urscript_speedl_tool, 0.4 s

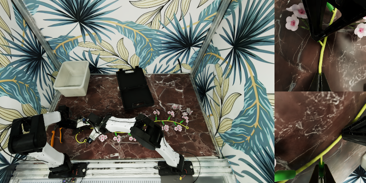R -245 854 347, -36 86 36, -76 -49 42, 9. L -321 866 337, 66 75 10, 12 3 -99, 5. Camera 880, 1 80 60, 100 -1 0

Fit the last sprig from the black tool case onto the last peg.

speedl(in_tool([0.061, -0.011, 0.002, 0.02, 0.14, -0.06]), a=5) # right
rq_move(248) # right
speedl(in_tool([0.005, -0.011, -0.002, 0.03, 0.03, 0.02]), a=5) # left
rq_move(255) # left
